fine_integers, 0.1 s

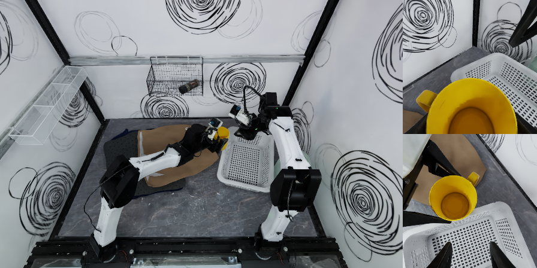R 421 -236 260, 41 48 -77, 83 -55 10, 44. L 438 -154 205, 62 -72 -32, -76 -65 0, 79. Camera -124 -61 881, 65 -1 -76, -2 -100 0
42119,-23618,25969,-24011,-13553,-9303,4376,43817,-15370,20490,20220,-9237,14468,7863

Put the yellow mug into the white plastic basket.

45813,-20120,25995,-25261,-10986,-8576,4356,43817,-15370,20490,20214,-9234,14475,3743
